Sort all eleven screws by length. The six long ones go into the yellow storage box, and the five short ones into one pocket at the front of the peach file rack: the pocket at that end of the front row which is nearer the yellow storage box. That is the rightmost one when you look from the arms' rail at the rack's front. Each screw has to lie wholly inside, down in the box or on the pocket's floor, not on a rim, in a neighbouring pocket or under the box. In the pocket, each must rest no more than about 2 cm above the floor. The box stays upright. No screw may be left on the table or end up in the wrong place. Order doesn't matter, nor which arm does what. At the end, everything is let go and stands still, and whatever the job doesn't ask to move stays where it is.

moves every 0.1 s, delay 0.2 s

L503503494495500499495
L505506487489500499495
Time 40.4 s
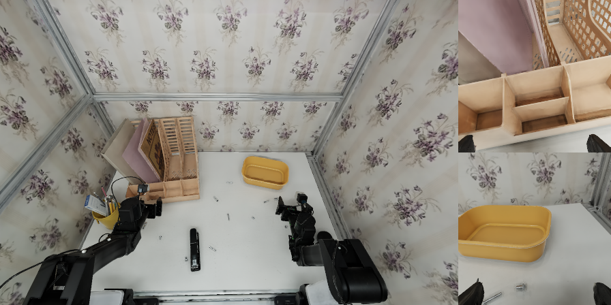C548 R569695360506520598600506493088 L416697360494545589599513501088

L508508479482499498494
L510506474478499497494
L511510470475498497494
L510517464471497497494
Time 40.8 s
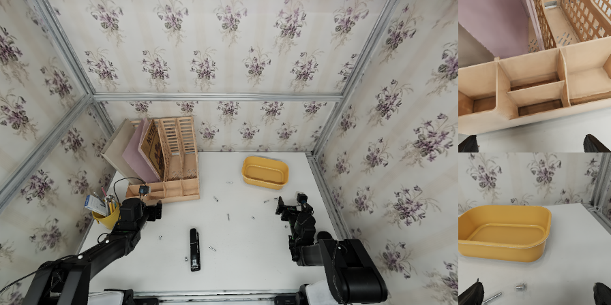C548 R569695360506520598600506493088 L417699357495555584599512498081

L510522460468497497494
L509522458468496497494
L509519458468496497494
L509519457468496497494
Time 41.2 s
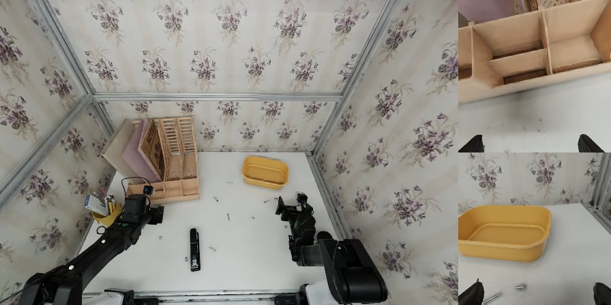C548 R569695360506520598600506493088 L422702349497574568600508496073

L509520457467496497494
L510521456468497497494
L507515465476497498494
L507513468478498498494
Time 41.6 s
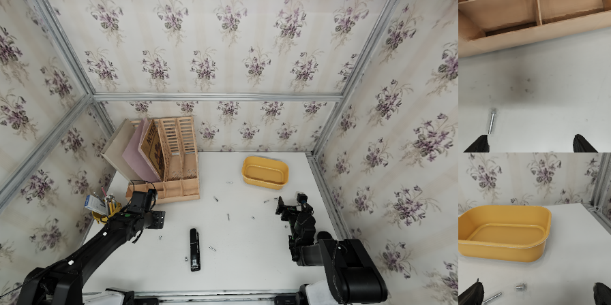C548 R569695360506520598600506493088 L425706340497590544600505496064

L507510472481497498494
L508509475482498498494
L507507479485498498494
L505507483488498499494
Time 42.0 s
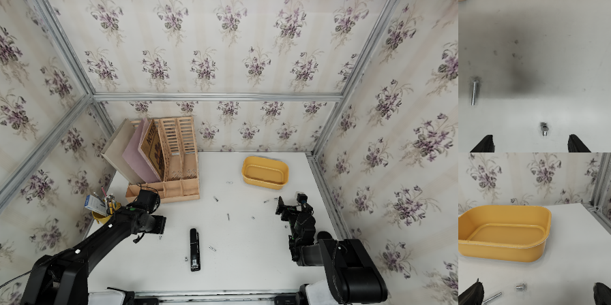C548 R569695360506520598600506493088 L427711332498597525600503497056

L503507487491498499494
L503507489493498499494
L503507491494498499494
L503508491493499499494
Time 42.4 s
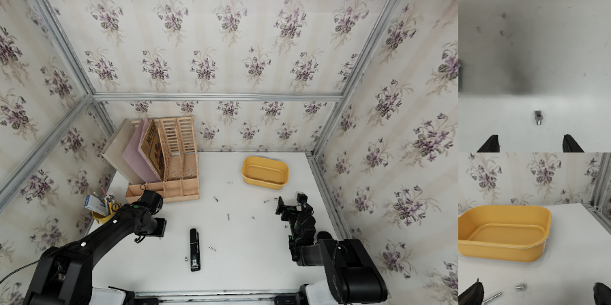C548 R569695360506520598600506493088 L428714329499599516600502497048

L503510490493499499494
L502507491494499499494
L502504493496499499494
L501502493497499500494
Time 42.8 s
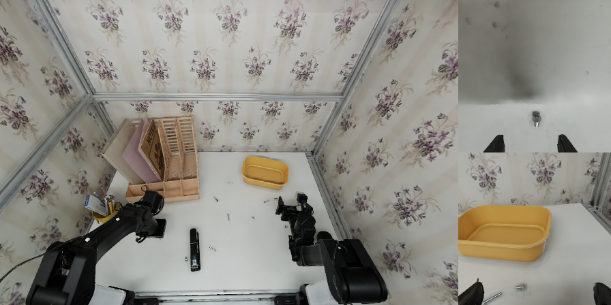C548 R569695360506520598600506493088 L428716328499599512600501497039

L501502493497499500494
L501502493497499500494
L500502493497499500500
L500502494497499500500
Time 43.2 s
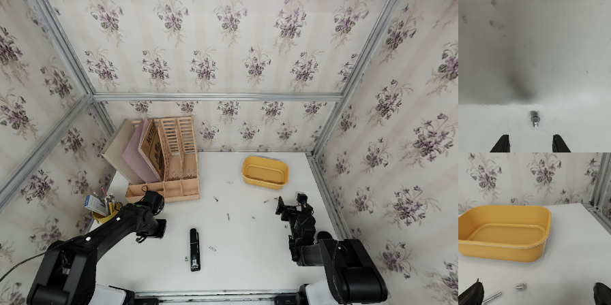C548 R569695360506520598600506493088 L429716327500599511600501497031

L500502494497499500500
L500502495
L500502496
L500501498
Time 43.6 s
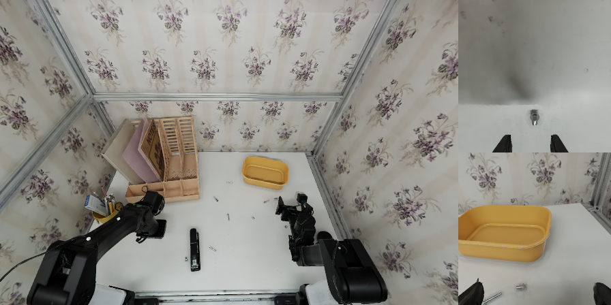C548 R569695360506520598600506493088 L429716327500599510600500498029

hold
hold
hold
hold
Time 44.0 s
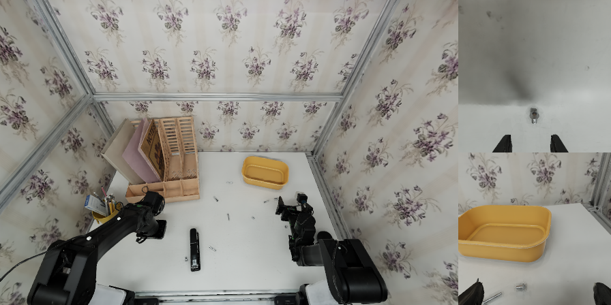C548 R569695360506520598600506493088 L429717326500600509600500499029

L500505500
L501510500
L502513501
L503513504
L503512508503500499500
L502510508504500499500
L502509509504500499500
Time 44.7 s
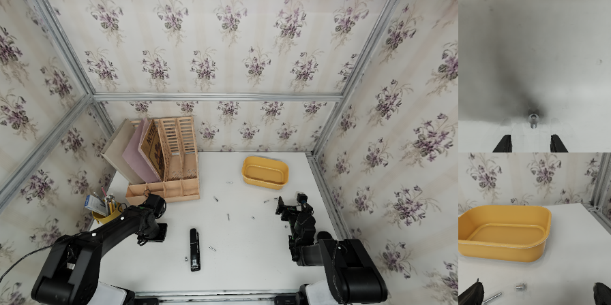C548 R569695360506520598600506493088 L429721324499600505600501498029

L502508508504500500500
L501508508503500500500
L501509508503500500500
L501510508503500500500
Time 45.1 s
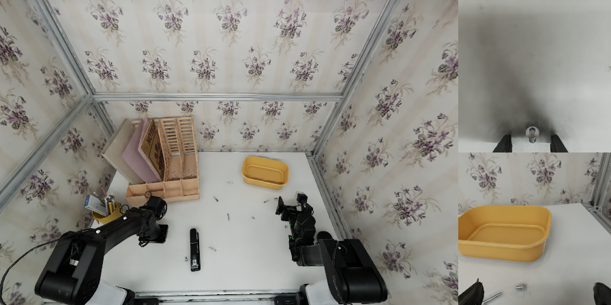C548 R569695360506520598600506493088 L429724324499600506600501498029

L501510508503500500500
L501510507503500500500
L501510508503500500500
L501510508503500500500
L501510508503500500500
L501510508503500500500
L501510508503500500500
L501510508503500500500
L501510508503500500500
L501510508503500500500
L501510508503500500500
L501510508503500500500
L501510508503500500500
L501505509503500500495
L501500510503500500495
L501500510503500500494
L500500510503500500494
L500500509503500500494
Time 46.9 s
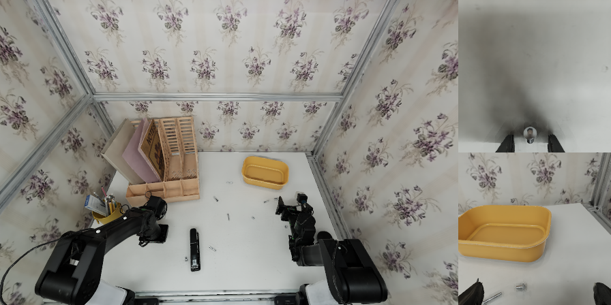C548 R569695360506520598600506493088 L430724324500600506600500498024

L500500509503500500494
L500501508503500500494
L500501508503500500494
L500500507502500500495
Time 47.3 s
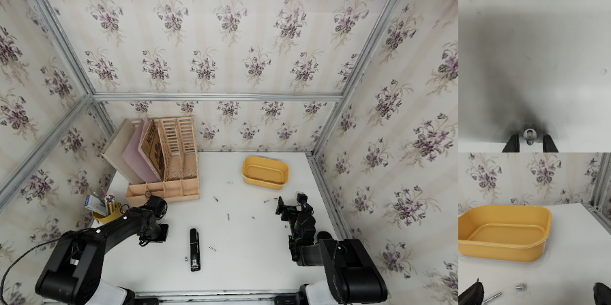C548 R569695360506520598600506493088 L430724325500600506600500498016

L500501506502500500495
L500501506502500500495
L500501505502500500495
L500501504502500500495
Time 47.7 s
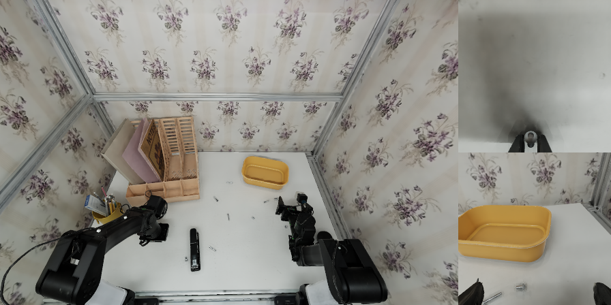C548 R569695360506520598600506493088 L430724325500600507600500498008

L500501504501500500495
L500501504501500500507
L500495504
L501489504
L501477503
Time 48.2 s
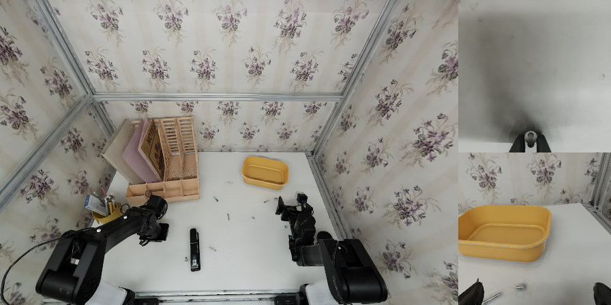C548 R569695360506520598600506493088 L430724326500600507600500498008

L500464502
L500468499
L499476496
L498487493
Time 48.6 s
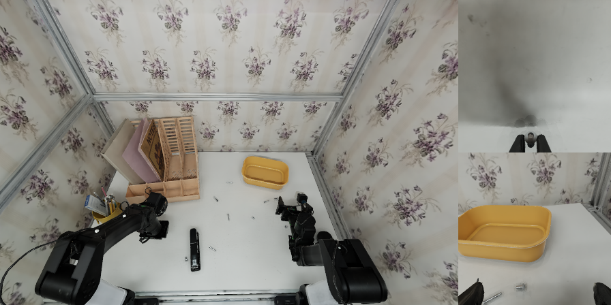C548 R569695360506520598600506493088 L430719328500600509600500498008

L498491493
L499491496
L499491497
L499491499
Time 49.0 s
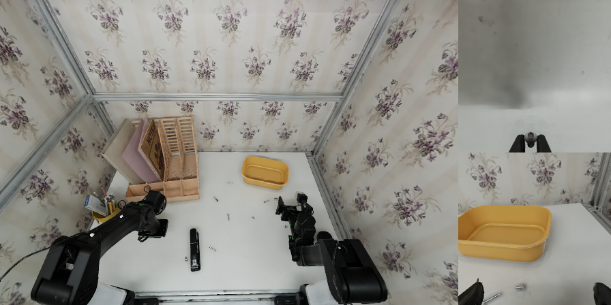C548 R569695360506520598600506493088 L430717327500600508600500498008

L500492501
L500496501
hold
hold
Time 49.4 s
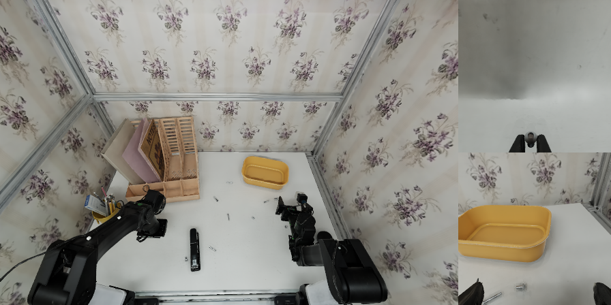C548 R569695360506520598600506493088 L430715327500600509600500498008

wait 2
L503495506
L506489511502499500500
L513487523503498500500
L518491530502497501500
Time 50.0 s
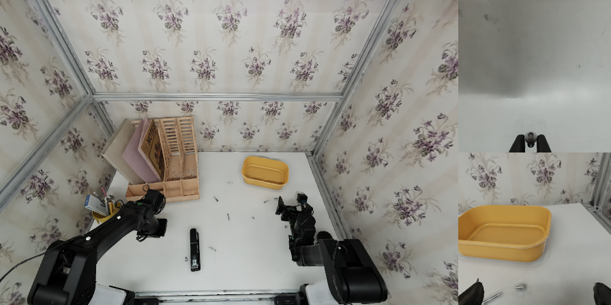C548 R569695360506520598600506493088 L430713327500600509600500498008

L521496534501496501500
L520499535500494501500
L519499534500494501500
L519499535501494502500
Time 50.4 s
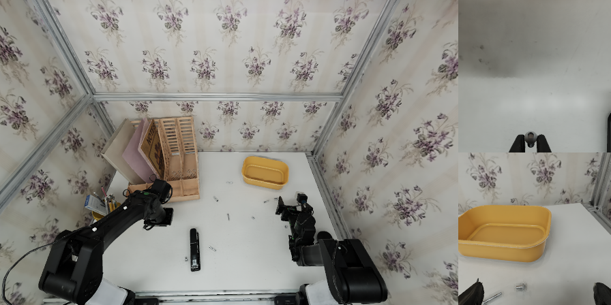C548 R569695360506520598600506493088 L437709338501599514600499499008

L519499535501494502500
L519500535501494502500
L519501535501494502500
L519502535500494502500
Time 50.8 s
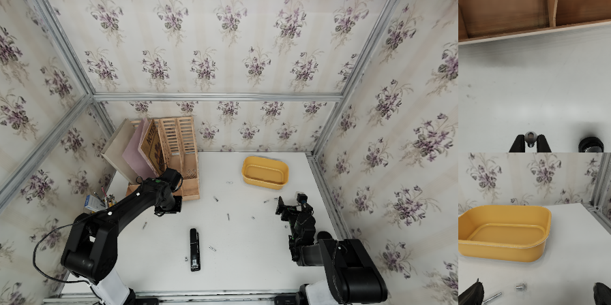C548 R569695360506520598600506493088 L444706350501599517600499503008

L518504535500494502500
L517505535500494502500
L514510535500494502500
L512514533500494502500
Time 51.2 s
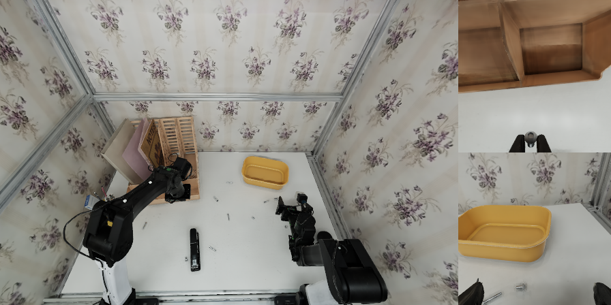C548 R569695360506520598600506493088 L451704364500598521600498507008

L507516522499495503500
L503521515498496503500
L501523511498497503500
L501524512499498502500
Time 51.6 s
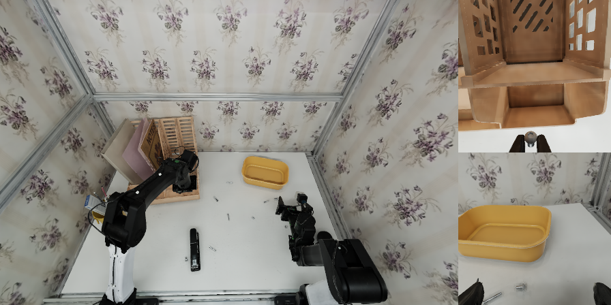C548 R569695360506520598600506493088 L455705374499597523599498511008

L500524512499498502500
L500522511
L501519511
L500518510
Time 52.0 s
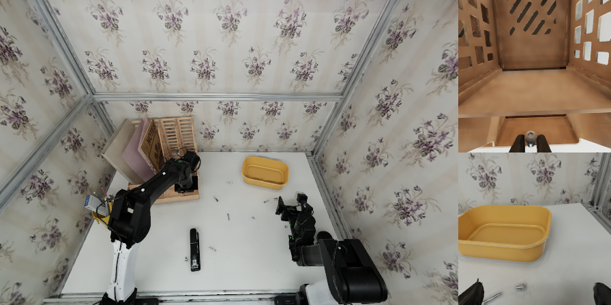C548 R569695360506520598600506493088 L456710376498598521599500512008

L500518509
L500519509
L500520508
L500518507501499501514
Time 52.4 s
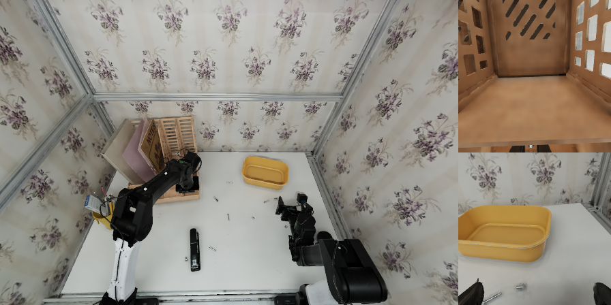C548 R569695360506520598600506493088 L456712378498598521599500512008

L499516506501499501505
L499514504
L498515502499499502495
L498515501
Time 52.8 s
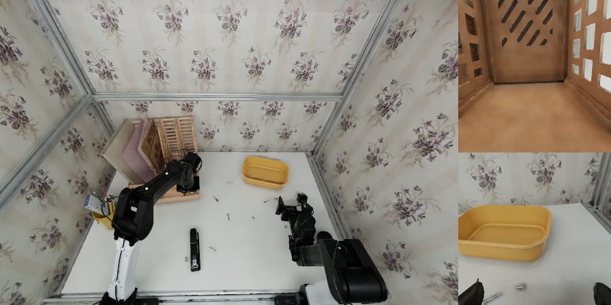C548 R569695360506520598600506493088 L457713379498597523599499512016

L497515501
L498513501
L499508501
L499503501
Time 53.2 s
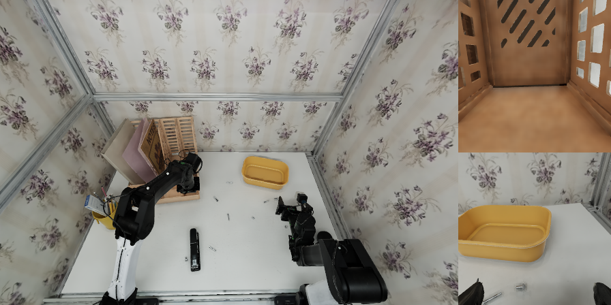C548 R569695360506520598600506493088 L456715379497598522599500512013

hold
hold
hold
hold
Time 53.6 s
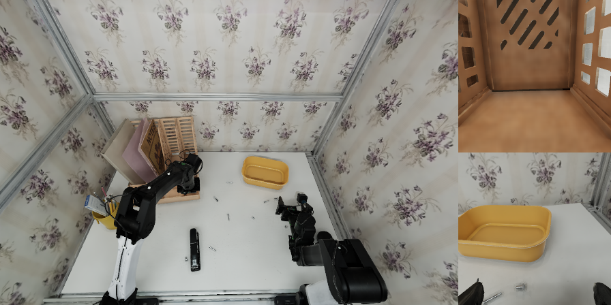C548 R569695360506520598600506493088 L456717380497597522599501513013

L500493496
L500486494
L499476487499500499500
L498466480498500498500
L497462470498500497500
L497460462497500495500
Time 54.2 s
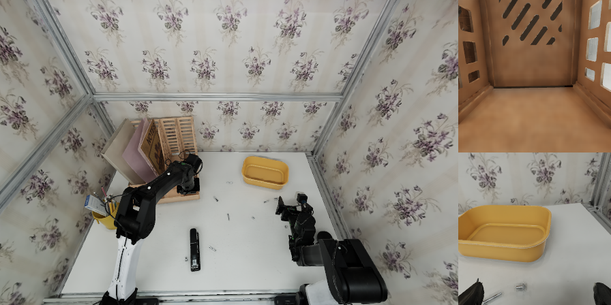C548 R569695360506520598600506493088 L455716378496598520599502513013

L498468455496500494507
L499477453496500493507
L500485451495500493505
L501487453496500492500
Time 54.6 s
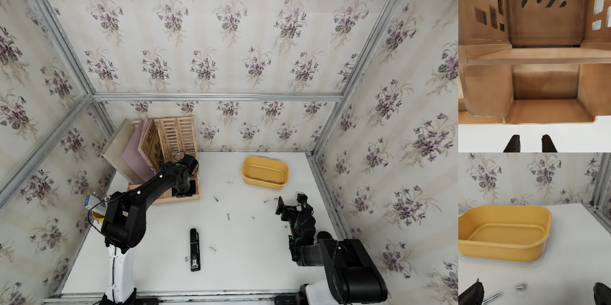C548 R569695360506520598600506493088 L453709368497599517599500514017

L504487456497500492500
L504486458498500491500
L505487459498500491500
L505489459498499491500
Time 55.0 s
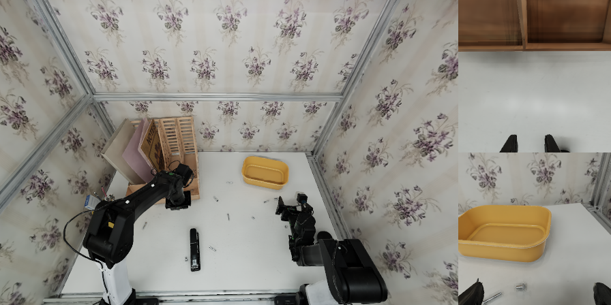C548 R569695360506520598600506493088 L451709352501600509599498515020

L506491458498499492500
L507492457498499492500
L508494457497499492500
L508496457497499491500
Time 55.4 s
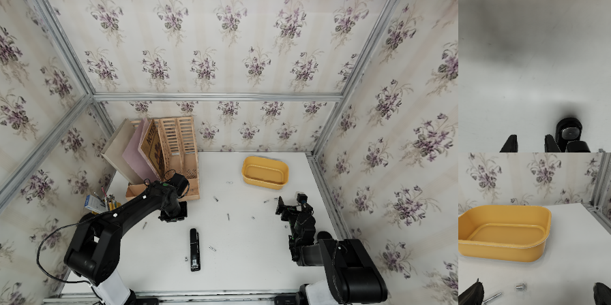C548 R569695360506520598600506493088 L450709338505600505598494516020

L509500458497499491500
L509503458497499491500
L513504460497499491500
L515505463497498491500
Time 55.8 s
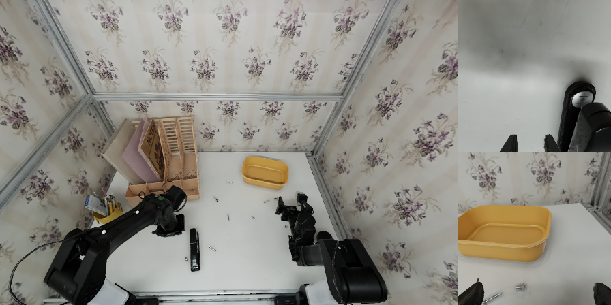C548 R569695360506520598600506493088 L450711324509600500598491518020

L514501475498498492500
L515500480498498493500
L516500483499498493500
L516501481498499494500
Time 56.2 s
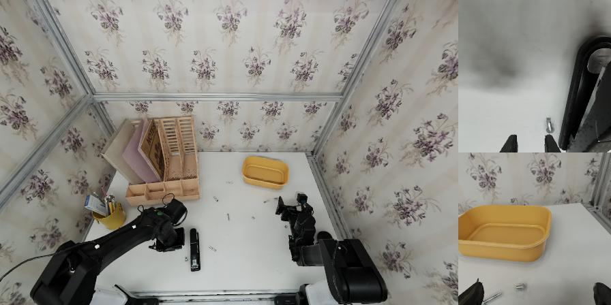C548 R569695360506520598600506493088 L453714312514599496597487519020

L514500483498498494500
L511497489499498495500
L510498492500499495500
L509499494500499496500
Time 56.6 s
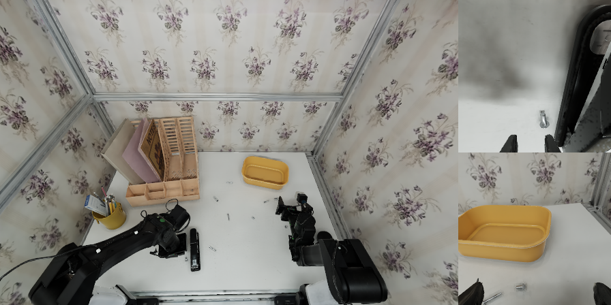C548 R569695360506520598600506493088 L456716308516599494597486520020

L508501494500500496500
L508502494500500496500
L507503493499500496500
L508503493499500496500
